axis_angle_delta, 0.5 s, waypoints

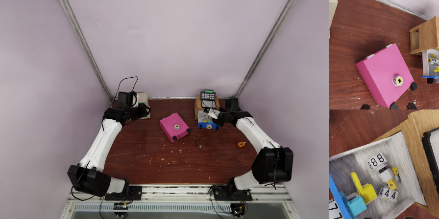R 409 -251 172, 60 22 -77, 77 -44 47, 28. L 368 174 289, 61 -46 -65, -4 -83 55, 35. Camera -112 59 873, 64 1 -77, 0 -100 -2

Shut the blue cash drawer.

right position: -5.0 -2.0 0.0; rotation: 0.41 -0.32 -0.86 45.2; gripper: 0.0
left position: 0.0 0.0 0.0; rotation: 0.58 -0.41 -0.71 0.4; gripper: 3.6
